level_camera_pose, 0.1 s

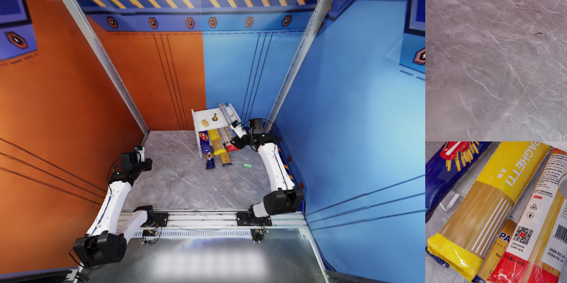R 128 575 499, -49 66 56, 74 -3 67, 44. L -413 680 410, -10 69 72, 99 0 14, 44. Camera 890, 0 76 65, 100 1 0
R532644375451566556574497567044 L397670352490569572599500514044

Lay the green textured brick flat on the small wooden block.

R545658371445575537557501582045 L397670352490569572599500514045
